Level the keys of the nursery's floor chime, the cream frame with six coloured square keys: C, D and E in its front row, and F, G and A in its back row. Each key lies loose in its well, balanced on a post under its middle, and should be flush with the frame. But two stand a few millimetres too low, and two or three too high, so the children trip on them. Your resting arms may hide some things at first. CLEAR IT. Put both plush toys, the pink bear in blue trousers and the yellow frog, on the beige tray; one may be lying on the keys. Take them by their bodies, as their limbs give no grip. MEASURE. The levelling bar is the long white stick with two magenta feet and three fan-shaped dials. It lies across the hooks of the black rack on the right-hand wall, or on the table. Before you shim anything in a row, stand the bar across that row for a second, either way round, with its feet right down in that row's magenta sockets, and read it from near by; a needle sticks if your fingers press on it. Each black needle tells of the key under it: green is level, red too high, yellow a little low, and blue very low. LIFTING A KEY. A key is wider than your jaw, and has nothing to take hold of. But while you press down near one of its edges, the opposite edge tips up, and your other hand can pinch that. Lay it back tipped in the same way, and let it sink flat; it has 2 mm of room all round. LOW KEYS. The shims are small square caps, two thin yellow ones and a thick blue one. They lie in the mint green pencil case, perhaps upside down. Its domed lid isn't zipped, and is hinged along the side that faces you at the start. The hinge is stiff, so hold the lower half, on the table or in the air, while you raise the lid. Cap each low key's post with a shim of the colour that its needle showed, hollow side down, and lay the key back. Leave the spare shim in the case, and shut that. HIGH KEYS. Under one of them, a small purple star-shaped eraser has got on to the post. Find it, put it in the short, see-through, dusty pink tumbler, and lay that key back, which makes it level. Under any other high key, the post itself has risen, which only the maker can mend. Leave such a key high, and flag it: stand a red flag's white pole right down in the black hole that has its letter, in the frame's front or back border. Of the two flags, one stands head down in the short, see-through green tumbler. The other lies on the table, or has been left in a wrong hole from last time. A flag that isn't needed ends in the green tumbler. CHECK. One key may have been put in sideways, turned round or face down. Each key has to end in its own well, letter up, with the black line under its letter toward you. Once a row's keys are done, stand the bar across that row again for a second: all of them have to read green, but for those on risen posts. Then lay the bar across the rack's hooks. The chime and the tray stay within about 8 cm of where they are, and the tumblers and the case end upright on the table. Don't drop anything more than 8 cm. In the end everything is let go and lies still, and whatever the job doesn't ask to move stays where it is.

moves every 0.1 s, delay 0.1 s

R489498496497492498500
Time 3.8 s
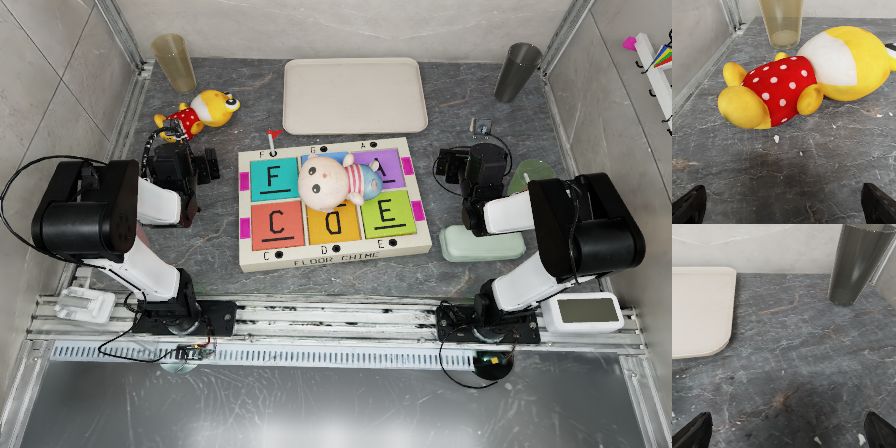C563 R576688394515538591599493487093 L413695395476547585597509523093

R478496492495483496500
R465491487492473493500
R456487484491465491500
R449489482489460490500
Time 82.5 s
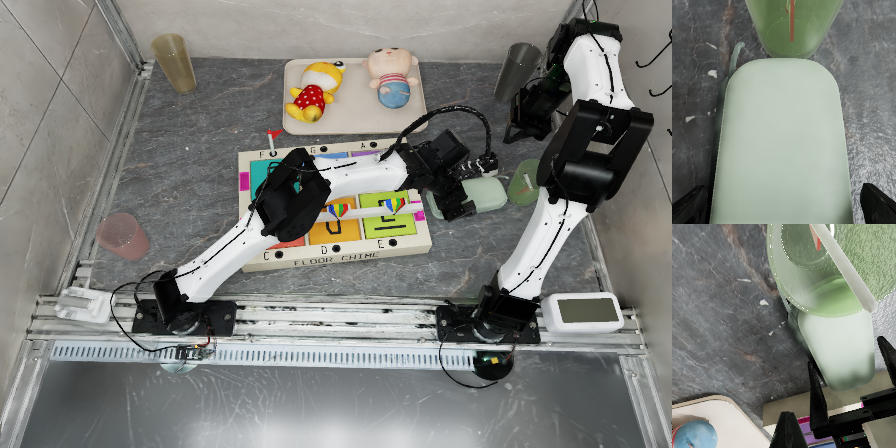C563 R590679392483598495485492401000 L575702371566574512519499402092

R469537506485468484500 L472500494497502518500
R475539491480475486500 L472510494497502517500
R486537476477485489500 L478513495498501513500
R494532470477491491500 L484511497498501510500
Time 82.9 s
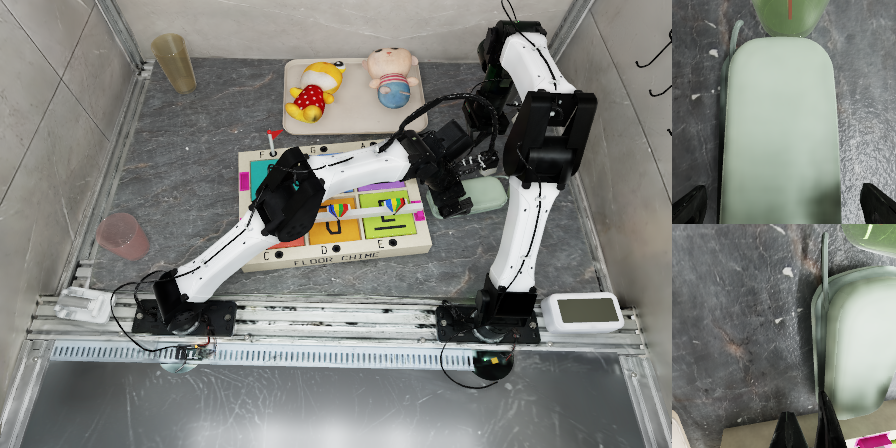C563 R579689395498598481511481402000 L571701370557581510518499402092

R500520476484496494500 L490504499500501506500
R502511481489497495500 L493500500500501504500
R502508485491498497500 L495497501
R502507486492498497500 L495497500
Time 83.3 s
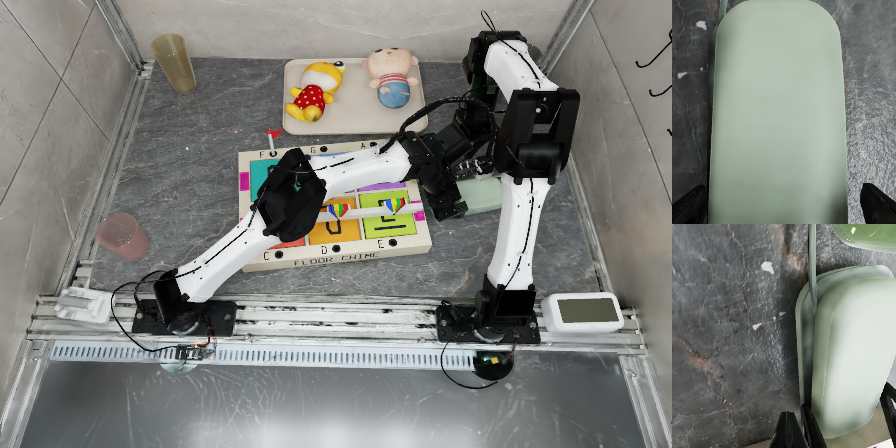C563 R579694392503596471514471405000 L569704369553584508517499402092

R501507487492498497500 L496497501
R501508488493498497500 L498497501
R501508489494499498500 L499498501
R500506492495499499500
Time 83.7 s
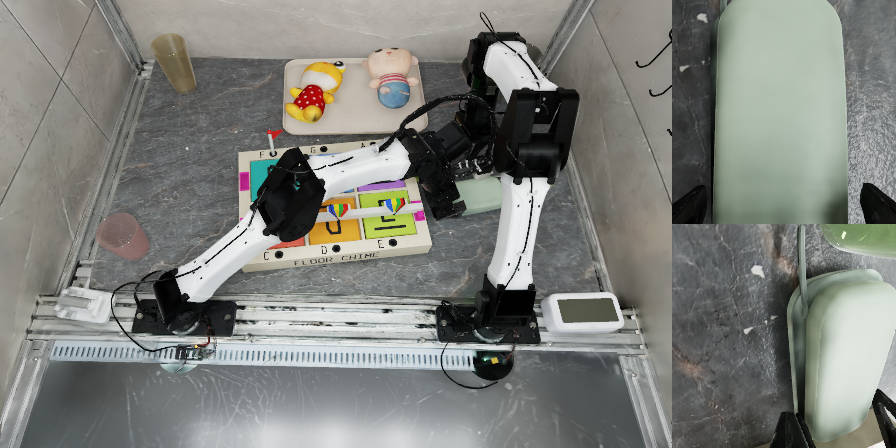C563 R579695390504595468514467407000 L567703370552585508517499402092

R499503496
hold
hold
R499498501
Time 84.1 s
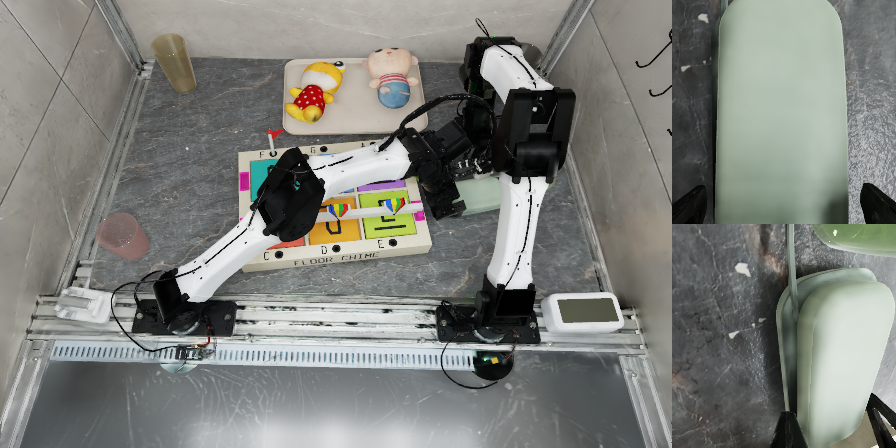C563 R579696388505593464515464408000 L567703370551585509517500401092

hold
R500498501
R500499502
R500499502
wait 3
L501500500500500499460
L501500500500500500460
L501500500500500500460
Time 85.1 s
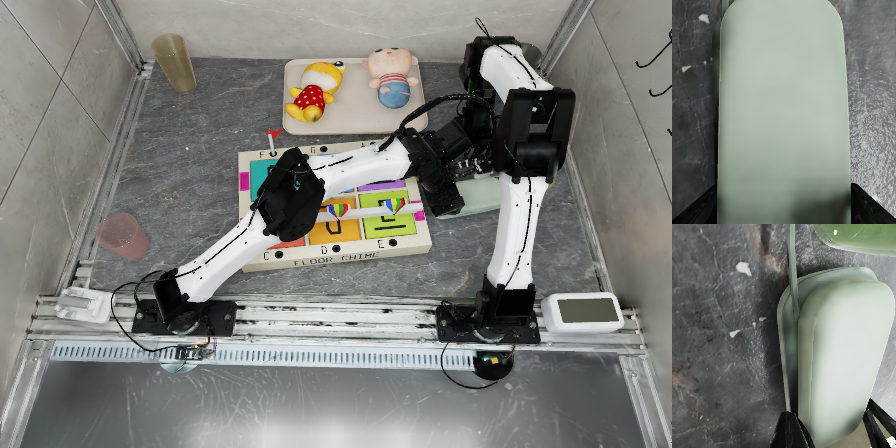C563 R579696388505593464515464408000 L567703370551585509517500401072

L501500500500500500460
L500500499500500500460
L500500499500500500460
R498503498
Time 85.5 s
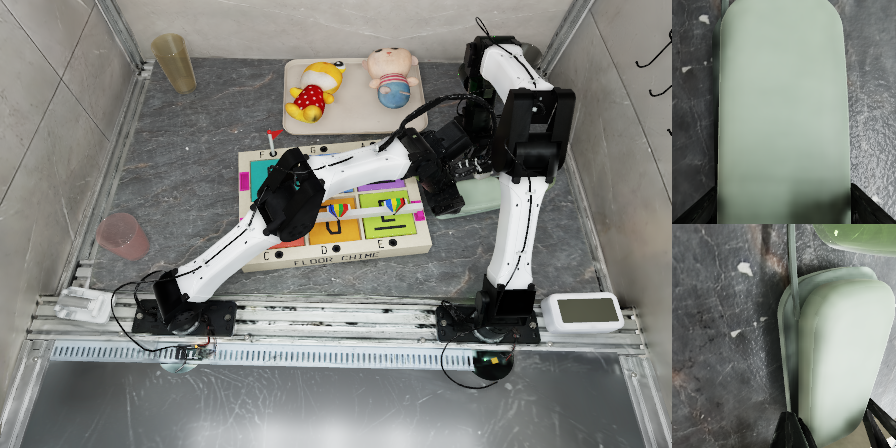C563 R579696388505593464515464408000 L567703370552585509517500401072

R496506497499499500500
R494508495
R493509495
R495511495499499500500 L499500500
R496511498 L498500500500499500490
R498511498 L498500500
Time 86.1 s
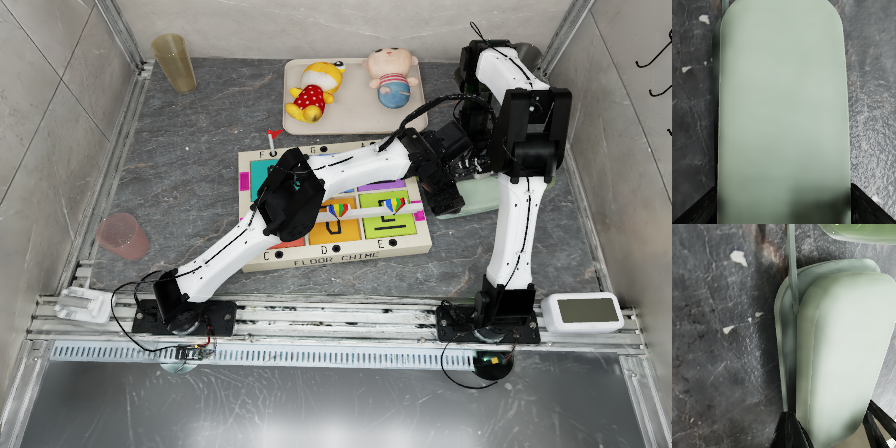C563 R577698387506593462516462409000 L567703370552585509517500401072

R498509499 L498500500
R498506499 L497500500
R498504500 L497500500
R498503499 L496500500
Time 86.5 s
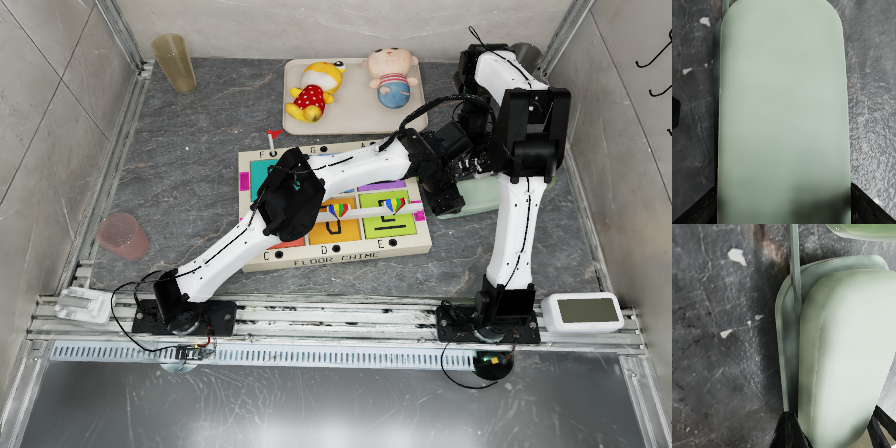C563 R577699386506593463516462409000 L568703370552585509517500401072

R498503499 L497500499
R498503499 L497500500
R498501500 L497500499
L497500499
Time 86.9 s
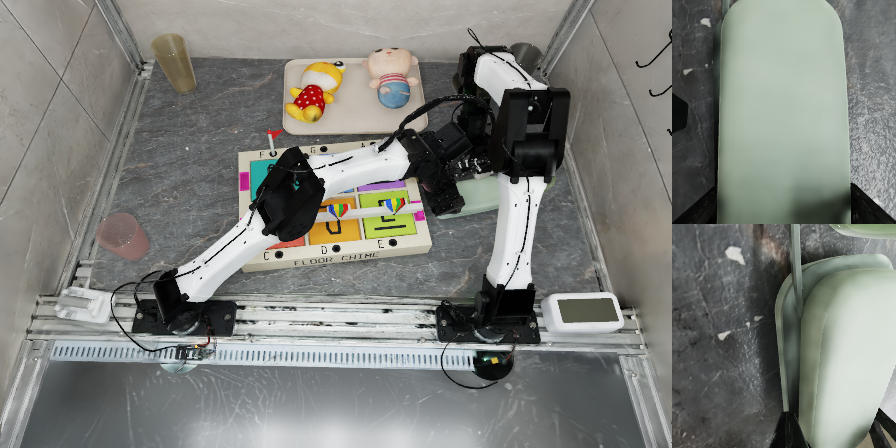C563 R577701386506592462516462409000 L568703370553585509517500402072

L497500499
L497500499
R500498500 L497500499
R500498500 L497500499
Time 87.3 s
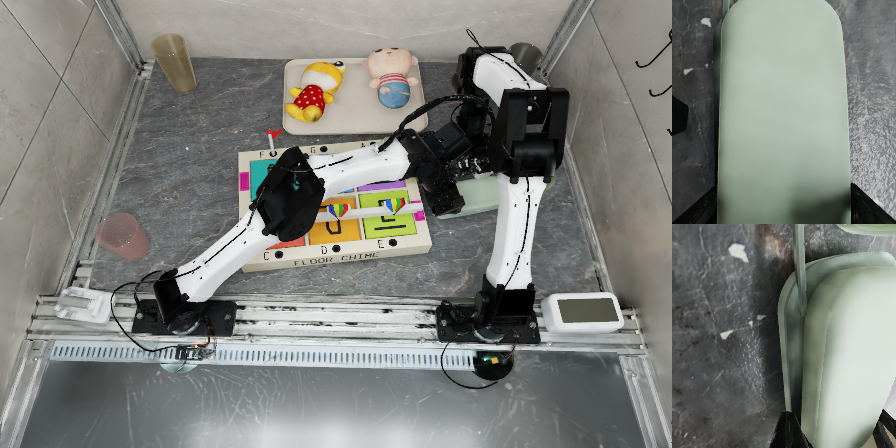C563 R577701386506593462516462409000 L568703370553585509518500402072

R500498500 L497500499
R500497500 L497500499
R500498500 L497500499
R500497500 L498500499
R500497500 L498500499
R500497501 L498500499
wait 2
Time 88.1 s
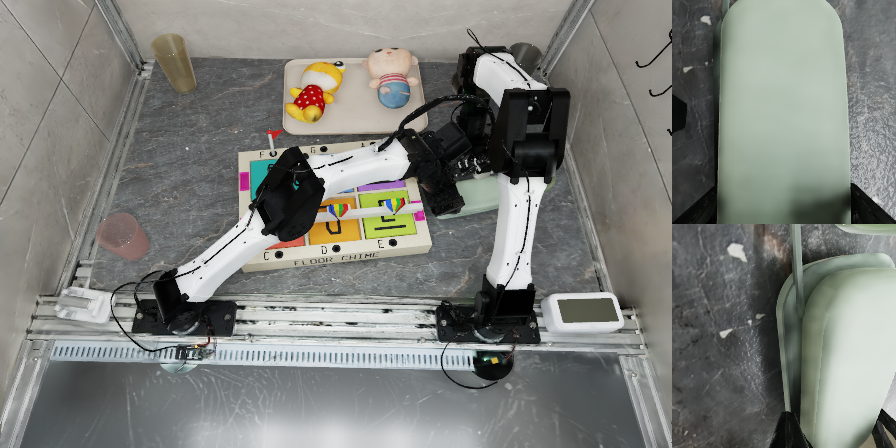C563 R577700386506593463516463409000 L567703370552585509518500402072

hold
hold
hold
hold
